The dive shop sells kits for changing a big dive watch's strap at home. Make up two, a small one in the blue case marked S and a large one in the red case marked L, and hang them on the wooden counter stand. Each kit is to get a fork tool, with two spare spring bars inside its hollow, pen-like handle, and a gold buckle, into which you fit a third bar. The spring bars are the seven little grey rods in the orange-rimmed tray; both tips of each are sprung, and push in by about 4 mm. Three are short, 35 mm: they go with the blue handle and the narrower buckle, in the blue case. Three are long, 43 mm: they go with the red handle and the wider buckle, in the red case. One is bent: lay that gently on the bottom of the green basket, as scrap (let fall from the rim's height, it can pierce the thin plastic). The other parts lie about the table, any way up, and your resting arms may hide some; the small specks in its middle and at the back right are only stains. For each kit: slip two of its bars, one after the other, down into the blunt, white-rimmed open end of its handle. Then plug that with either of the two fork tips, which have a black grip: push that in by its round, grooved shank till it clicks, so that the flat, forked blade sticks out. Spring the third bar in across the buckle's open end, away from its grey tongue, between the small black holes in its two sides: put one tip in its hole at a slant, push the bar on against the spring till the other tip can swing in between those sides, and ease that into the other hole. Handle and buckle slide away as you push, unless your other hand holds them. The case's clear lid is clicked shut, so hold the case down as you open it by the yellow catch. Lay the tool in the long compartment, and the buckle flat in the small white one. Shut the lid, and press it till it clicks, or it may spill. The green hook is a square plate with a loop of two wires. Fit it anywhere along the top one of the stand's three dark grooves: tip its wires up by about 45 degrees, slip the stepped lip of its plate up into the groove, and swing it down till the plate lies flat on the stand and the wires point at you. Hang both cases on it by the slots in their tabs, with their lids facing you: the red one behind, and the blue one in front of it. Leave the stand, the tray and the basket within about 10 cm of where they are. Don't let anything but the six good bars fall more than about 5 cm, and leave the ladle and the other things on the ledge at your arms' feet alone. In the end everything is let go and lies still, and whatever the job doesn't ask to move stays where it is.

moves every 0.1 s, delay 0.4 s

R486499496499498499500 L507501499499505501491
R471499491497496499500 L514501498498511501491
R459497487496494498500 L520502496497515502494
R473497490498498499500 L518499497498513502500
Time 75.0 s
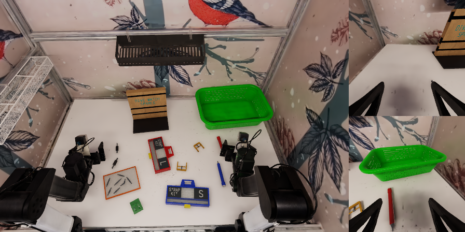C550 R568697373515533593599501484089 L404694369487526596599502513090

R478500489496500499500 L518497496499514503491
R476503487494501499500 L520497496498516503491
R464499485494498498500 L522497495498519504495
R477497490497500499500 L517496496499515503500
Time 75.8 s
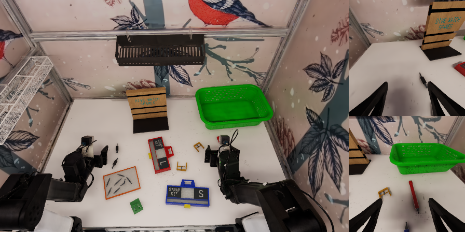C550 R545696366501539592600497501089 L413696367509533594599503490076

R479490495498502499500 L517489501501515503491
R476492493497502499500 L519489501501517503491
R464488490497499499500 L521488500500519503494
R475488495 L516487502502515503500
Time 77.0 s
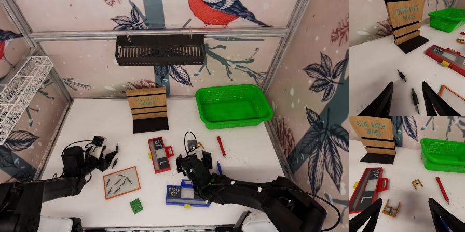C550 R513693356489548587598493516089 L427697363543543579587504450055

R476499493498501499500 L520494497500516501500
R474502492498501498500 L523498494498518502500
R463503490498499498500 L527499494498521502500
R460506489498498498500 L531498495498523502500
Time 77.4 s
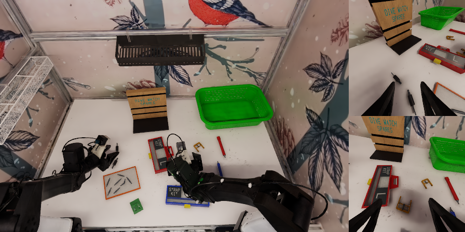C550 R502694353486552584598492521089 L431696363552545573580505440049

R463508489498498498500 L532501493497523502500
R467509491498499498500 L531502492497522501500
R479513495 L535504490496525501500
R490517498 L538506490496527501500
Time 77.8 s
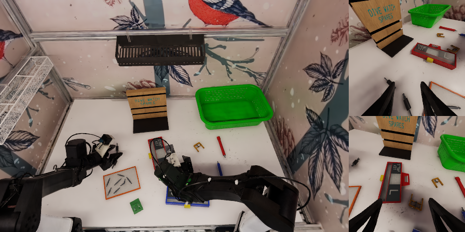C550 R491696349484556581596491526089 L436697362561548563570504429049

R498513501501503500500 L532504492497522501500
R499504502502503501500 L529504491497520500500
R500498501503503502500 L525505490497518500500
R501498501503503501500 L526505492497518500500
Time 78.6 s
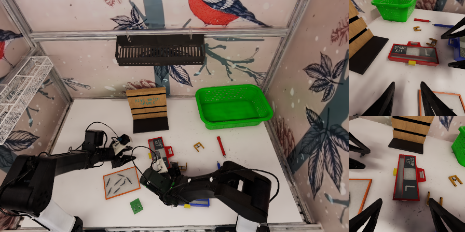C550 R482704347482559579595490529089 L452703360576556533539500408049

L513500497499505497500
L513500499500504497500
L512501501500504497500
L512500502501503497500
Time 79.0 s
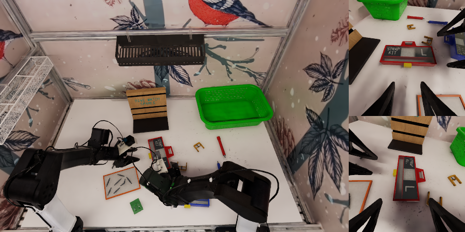C550 R483703347484558580596490527089 L456705359577557527533499406049

L510499502501502497500
L508496502501502497500
L506496501500502497500
L505497499
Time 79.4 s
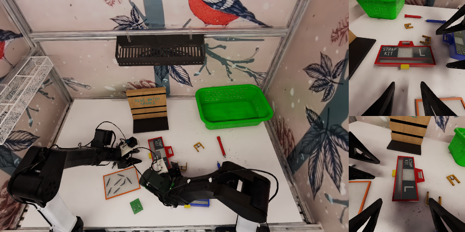C550 R483703347484557580596490526089 L458707359578558524531499405049

L505497499
L505496499
L505496499
L504496500
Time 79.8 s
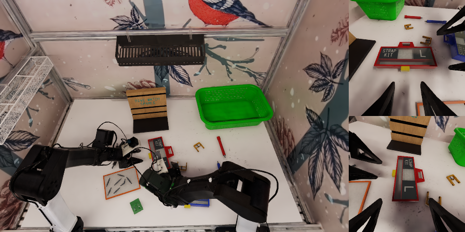C550 R483703347485557580596490526089 L459707359579557525531500405049

L503496500
L502498500
hold
hold
hold
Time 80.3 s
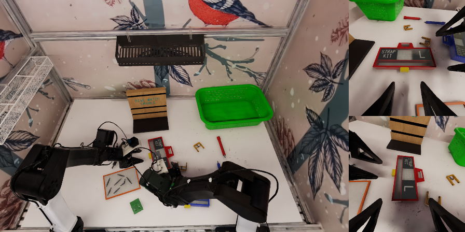C550 R483704347485558580596489526089 L460706359580555524529499404049

hold
R499508504 L508505508501500501500
R499515507 L514509515
R499515507 L514508516502500501500
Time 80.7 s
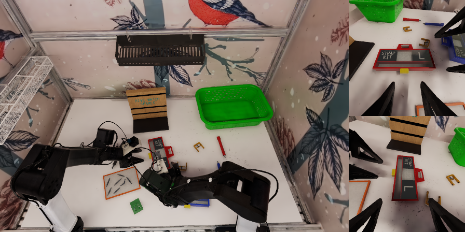C550 R483704347485558580596489526089 L460706359580555523529499404049

R500515508 L511510515503499501500
R500514508500499503500 L508510513504498502500
R502514507 L507510512504497502500
R503515504 L506510511503497502500
R503513502 L504508511504497502500
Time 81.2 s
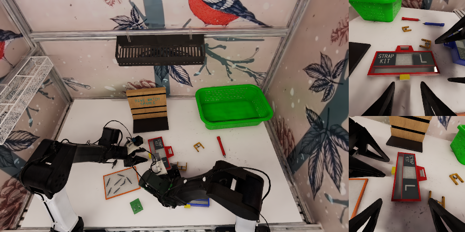C550 R482708347485558580596488526089 L465709362581554520526497404049

R503513502 L503508511504497502500
R504511502 L502506509504497502500
R504511502 L499505507503497502500
R504510502 L498505504502497503500
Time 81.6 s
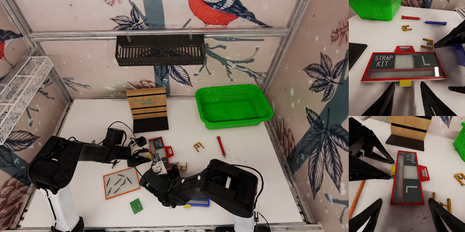C550 R482711349484558580596489526089 L468712363581554520526497403049

R505512502 L497507502501497503500
R505514501 L496508500500497503500
R505514500 L496508500500497503500
R506514499 L496508499500498503500
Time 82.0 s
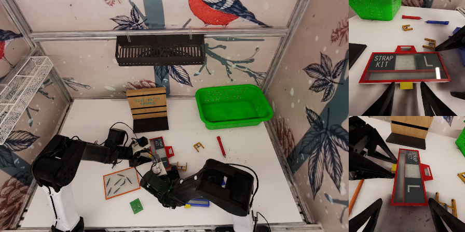C550 R481713349484557580596489527089 L469713363582554521526498403049

R506514497496499500500 L496508499500498503500
R506514497496499500500 L496508499500498503500
R506514497496499500500 L496508499500498503500
R506514497496499500500 L496508499500498503500
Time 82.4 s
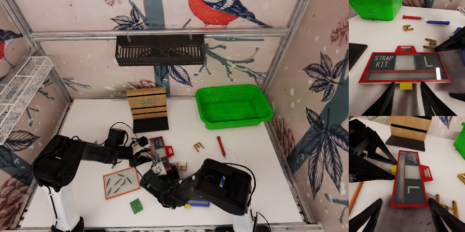C550 R481713350484555582596490525089 L469713364581554521527498404049

R506514497496499499500 L496507499500498503500
R506514497496498499500 L497507498
R506514497495498498500 L498505498
R506514497495498498500 L499502499
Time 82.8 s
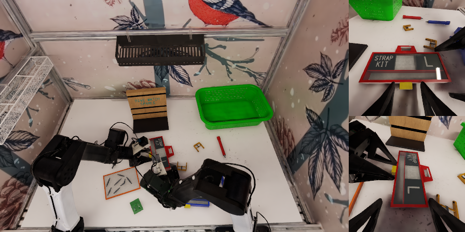C550 R481713350484554582596491525089 L468713364581554522527498404049

R506514497495499498500
R506514497495499498500 L500497501
R507513497496499498500 L500498501
R507514497496499498500 L500498500
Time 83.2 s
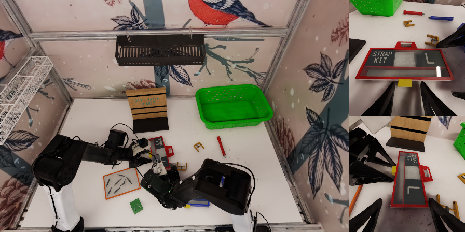C550 R481713350483554583596491525089 L468715363579557522529498404049

R507514497496499498500 L500498500
R506514497495499497500 L500498500
R507514497495499497500 L500498500
R506514497495499497500
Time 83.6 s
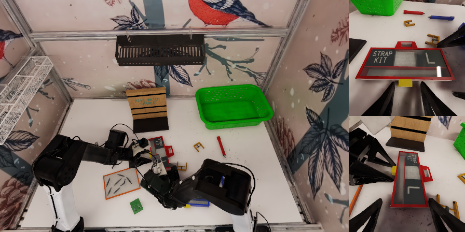C550 R481713350483554583596491525089 L468715363579557523529499404049

R506514497495499497500
R506514497495499497500
R507514497495499497500 L500498500
R507514497495499497500 L500498500
R506514497495499497500 L500498500
R506514497495499497500
R507514497495499497500 L500498500
R506502497495499497500 L501481501501500499500
R506490497495499497500 L501464502502500499500
R507470499496500498500 L496453500503502497500
R507452501497502499500 L490449499503504496500
R502460504501503502500 L481470493500504496500
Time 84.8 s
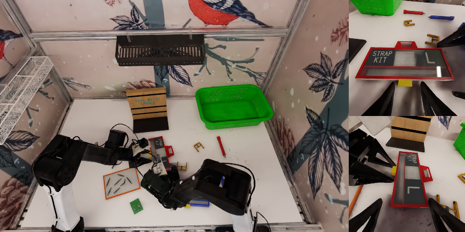C550 R481713350483553583596491525089 L468715363579557523529498404049

R500478505502503503500 L474489490498504498500
R504502502 L476501487496503499500
R505505502 L488510488496503500500
R504501502 L499513491497503500500
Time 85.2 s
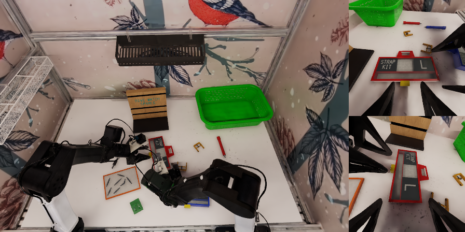C550 R482705349483558580596491527089 L465702363581553524527501404049

R503495503502502502500 L504513496499502501500
R502494503502502502500 L505515499
R502494503502502502500 L504517501498500501500
R502493503502502502500 L505517501
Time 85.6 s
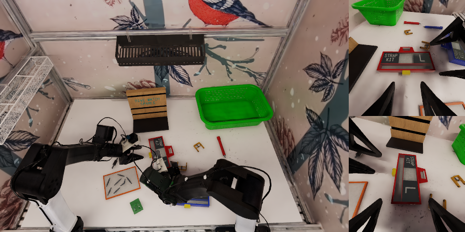C550 R482707349484559579596490527089 L460703361581554522527498404049

R502494503502502502500 L504515500
R502494503502501502500 L503509502499500502500
R501494502 L502505503
R500493502 L502503504500499502500
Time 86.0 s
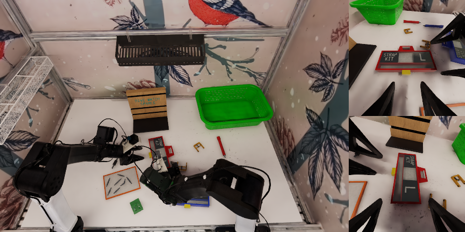C550 R482707349484559579596490526089 L460706362582553522527499404049

R499493502 L501503504
R499493502 L501503504
R500495501 L501503504
R500498501 L501503504
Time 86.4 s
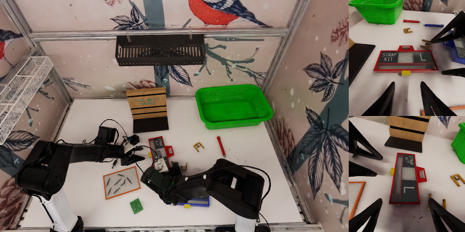C550 R483708349484559580596490526089 L461706362582553522527499404049

L501503504
L501503504
L501503504
L501502504
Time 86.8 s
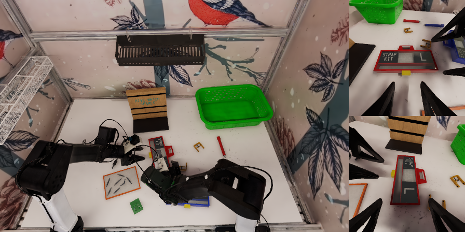C550 R483706350484557580596492525089 L461706362582553522527499404049

L501501504
L501500503
hold
hold
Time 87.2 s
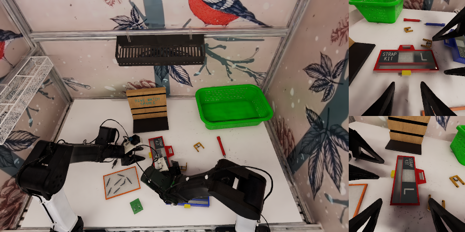C550 R483706350484557580596492525089 L461707362581554522527499404049

hold
hold
hold
R503512499500501498500 L505506501
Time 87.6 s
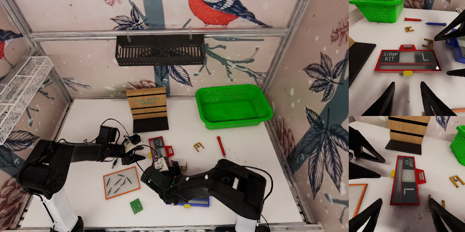C550 R483706350484557580596491525089 L461707363581555523528499404049

R506522498 L510512502
R508527498500501497500 L511514502
R508530497499500496500 L511513504
R505526498 L509510506
R502517499 L506506506
R503516499 L505505505
R504516498 L505504506
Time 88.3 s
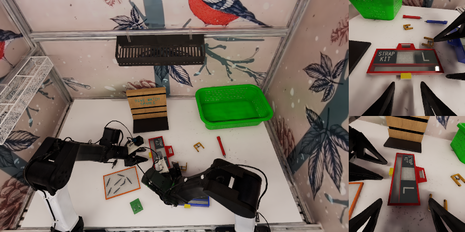C550 R484711350486557581596489525089 L465712363581555521527498404049

R504518498 L505504505
R505517497 L504504504
R502511499500500499500 L502501503
R500506500 L501499503
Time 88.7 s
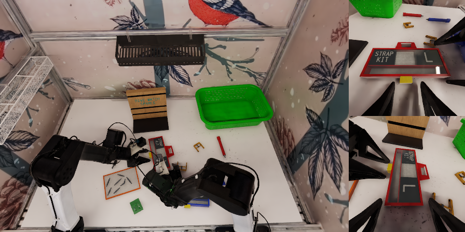C550 R484714350485557581596490525089 L467714364581555522527498404049

R499504501500500500500 L500499502
R499504500
R499504500
R499504500
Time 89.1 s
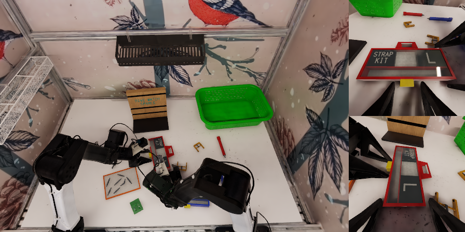C550 R483716350485556581596491525089 L468715364581555522527498404049

R499504500
R499504500
R499504500
R499504500
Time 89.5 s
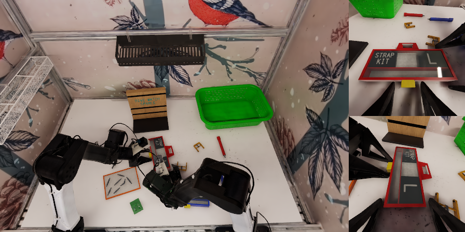C550 R483716350485556581596491525089 L468715365581554523527499404049

R499504500
R500503500
hold
hold
hold
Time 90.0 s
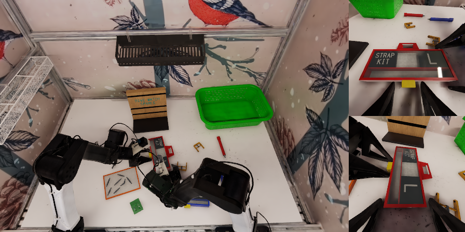C550 R483716350485556581596490525089 L468715365581554523527500404049

R500501500500500500495 L500501499499501500495
R500501500500500500495 L500501499499501500495
R500501500500500500490 L500500499499500500490
R500501499500500500490 L500500499499500500490
R500500499500500500490 L500500499499500500490
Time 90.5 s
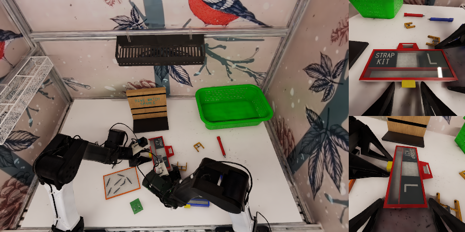C550 R483717350485556581596490525087 L468715365581554523527500404048

R500500499500500500490 L500500500500501500490
R500500499500500500490 L500500500500500500490
R500500499500500500495 L500499500500500500490
R500500499500500500495 L500499500500500500490
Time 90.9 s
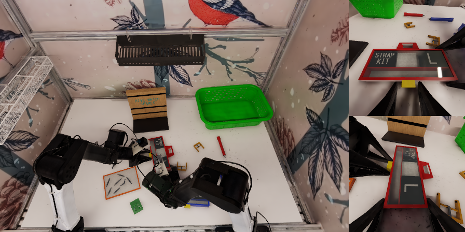C550 R483717350485556581596490525075 L468715365581555523527499404036

R501500500500500500495 L500499500500500500490
R501500500500500500505 L500499500500501500490
L500499500500501500495
L500499500500501500495
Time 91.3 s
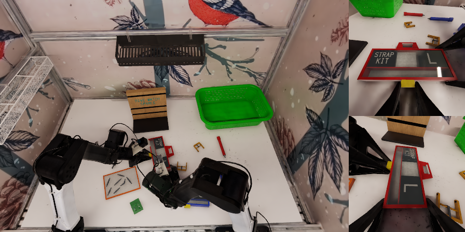C550 R483717350485556581596490525074 L467716365580555522528499404024

L499489498500501506495
L498480496499501512505
L498475496498501519500
L498473495497500522500
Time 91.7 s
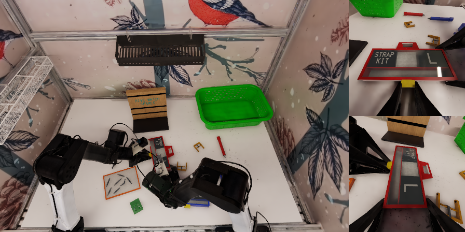C550 R483717350485556581596490525074 L467716365580555522527499404024

L500472495496500524500
R501501499 L501472495495500525500
R501501499 L500477495497501518523
L498483494498500511523
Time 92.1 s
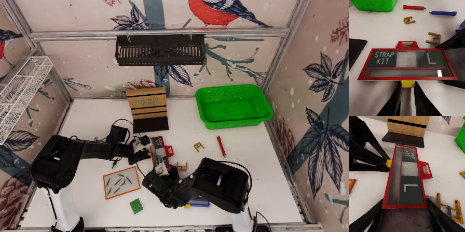C550 R483716351485556582597491524075 L467712365571568520527500404024

L495490493499500505516
L493495495500499504500
L496493499502500502500
L497492501503500502500
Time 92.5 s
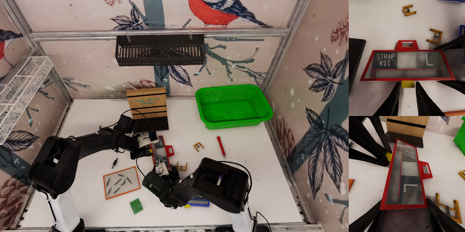C550 R483717351486556582597490524075 L469706365558580515525500403044

L501493502505500493500
L505497503506500484500
L508508500505500476500
L510517498502500471500
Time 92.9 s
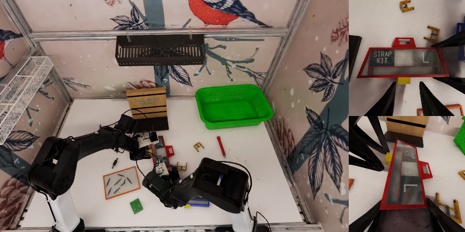C550 R483717351486556582597490524075 L468706363555582513526499403044

L512513501502500469500
L515510501502501468500
L518495504502501480500
L520479507501502492500
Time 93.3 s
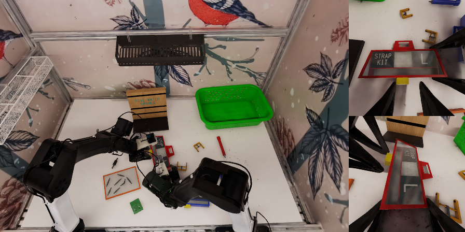C550 R483717351486556582597490524075 L468708362566573518526500403044

L523468510500501504500
L527463512499501511500
R498500499499499501515 L532461512500501515500
R494500497499498501515 L533463511500501516500
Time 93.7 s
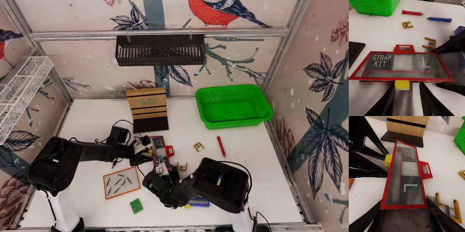C550 R484717351486556582597490524075 L470711363577560520528496404044

R496491485499497501510 L530476508497500519500
R502482475 L521495504493497522500
R510473468 L516514501489495524500
R517468469500502501500 L512530498487495525500
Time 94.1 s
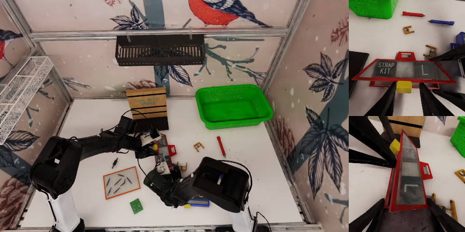C550 R485717352487556582597490522088 L480699368569569519525502403044

R521475479500505500500 L506532496488495521500
R529480480501506498500 L502528497490495518500
R534483478502505497500 L501524499492495515500
R538480474502504497500 L505521501493496513500
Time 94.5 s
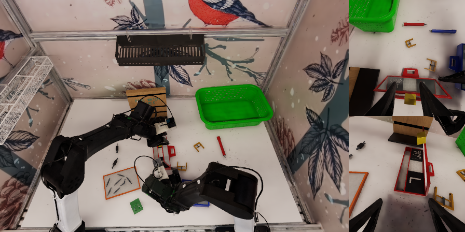C550 R482710342479557579595492530088 L491691371557580518523506403044

R538477475503504498500 L503521500494497510500
R538477476503504498500 L500520498494497507500
R541481476504504497500 L496519497495497505500
R544486476504503496500 L489513497496497504500
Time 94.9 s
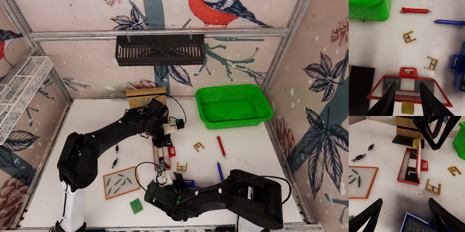C550 R488703332477559578594493533088 L493693372545588515525504403044

R547489477504503495500 L482507496497498503500
R548491478504503495500 L475503494497498502500
R549493479504503495500 L476493485499491500505
R550495480505503495500 L479480482501485496505
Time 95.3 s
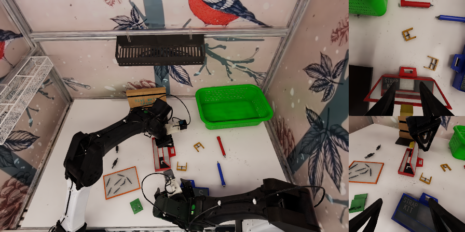C550 R495696322471558576592496538088 L493695371541590513525503403044

R543498489506505495500 L488478487503485495500
R539499494507505495500 L499477491505481493505
R537499497507506496500 L508482490505477492505
R535497495507505498500 L513489483504474493506
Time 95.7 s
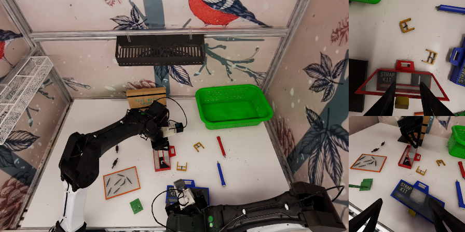C550 R504693310466560573590497544088 L486695365538592512529500404047

R533495496507505499500 L517487484505471492505
R531494498508505499500 L520488492507469491507
R529492500509505500500 L520491496508468491505
R522491505509505500500 L520498498508467491507
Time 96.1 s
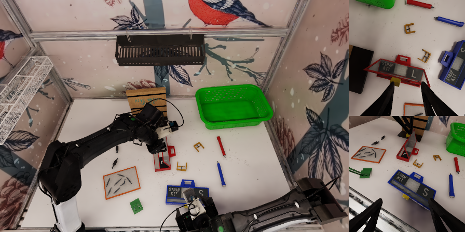C550 R512694304466561571588495547088 L486688359539589523545503411052

R516489510509506501500 L519502499508466491505
R510488513509506501500 L518506501509466490505
R506488512509504501500 L517508504510466490500
R504488511508502501500 L516515506510466490500
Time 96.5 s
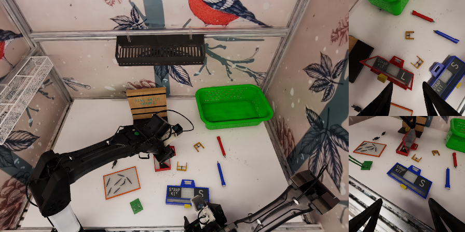C550 R518695299465562570588495548088 L494685353537585537565505424058

R503488510508502501500 L515523507510466491500
R502489509508501501500 L513535507509466493500
R501491507506501501500 L510542507509466494500
R500494504504501501500 L506541508509468494500
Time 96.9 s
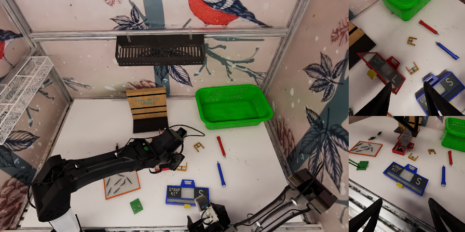C550 R520695300468561572590495544088 L500684349531579553583505444061

R499496502 L503534509509472493500
L502524510509476493500
L502516511509480493500
L502514509507486495500
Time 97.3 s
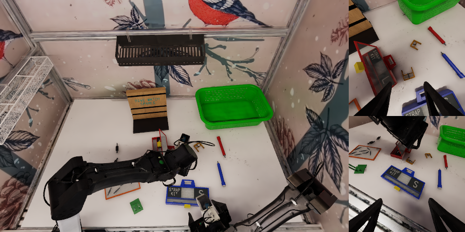C550 R521692302468557576590493543088 L505695348518575564594505468061

L502514508506490496500
L502514507505493498500
L501516506504495499500
L500519505503496500500
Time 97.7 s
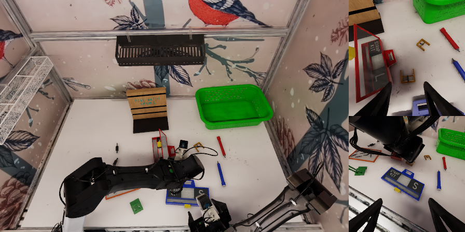C550 R520692302468556577590492543088 L506701348510571570599502484061

L500520504503496501500
L498520503503496501500
L497519502502497502500
L496516502502497502500
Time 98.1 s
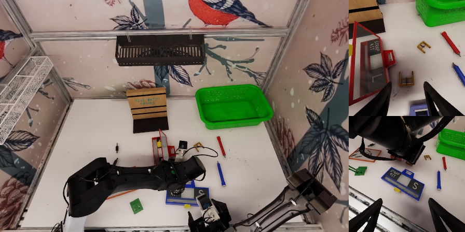C550 R520692302468556577590492543088 L507702350510569571599499487061

L495515502502497502500
L495515501502497503500
L495516501502497503500
L494515501502497503500
